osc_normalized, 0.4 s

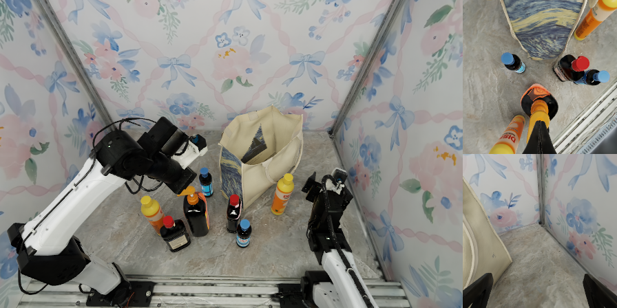R 303 -373 216, 89 -42 -16, -43 -90 -6, 92. L 239 71 316, 33 -34 -88, -69 -73 2, 0. Camera -112 -52 856, 64 1 -77, 1 -100 0

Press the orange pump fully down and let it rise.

[0.000, 0.000, 0.000, 0.000, 0.000, 0.000, -1.00, -0.006, 0.005, -0.081, 0.008, 0.008, 0.003, 1.00]
